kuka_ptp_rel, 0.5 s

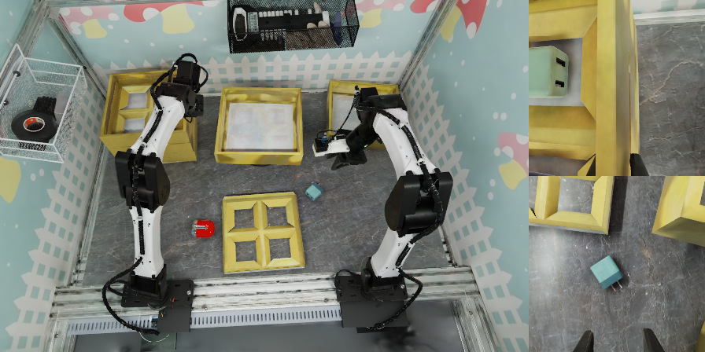R joints 4 106 97 -83 -26 -96, 331 -209 175, -7 43 -90, 99 16 0, 28. L joints -12 130 124 -54 -18 -8, 554 242 154, 51 21 -83, 8 -98 -20, 14. Camera -121 2 979, 45 -1 -89, -2 -100 0

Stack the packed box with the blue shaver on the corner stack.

R: PTP_REL {A1 -3.25, A2 0.91, A3 -3.77, A4 1.69, A5 1.17, A6 -6.51}
R: GRIP(27.8)
L: PTP_REL {A1 0.00, A2 0.00, A3 0.00, A4 0.01, A5 0.08, A6 0.00}
L: GRIP(12.6)
